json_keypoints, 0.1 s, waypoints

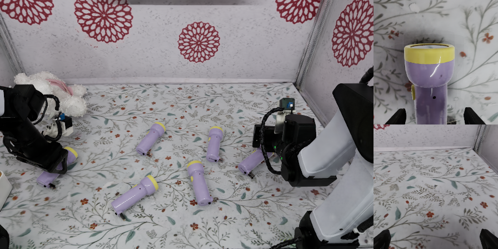R 357 -330 82, 93 -12 -34, -12 -99 1, 94. L 275 295 40, 17 -8 -98, -42 -91 0, 65. Camera -190 -38 574, 76 -5 -65, -5 -100 1
{"right": {"points": [245.5, -316.1, 123.4, 364.1, -273.4, 81.5, 350.7, -386.4, 83.1]}, "left": {"points": [254.0, 304.7, 157.6, 256.8, 256.0, 40.0, 292.5, 333.5, 39.7]}}

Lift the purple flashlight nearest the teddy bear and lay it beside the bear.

{"left": {"points": [255.6, 305.1, 142.0, 258.9, 257.3, 24.3, 292.6, 334.1, 23.9]}}
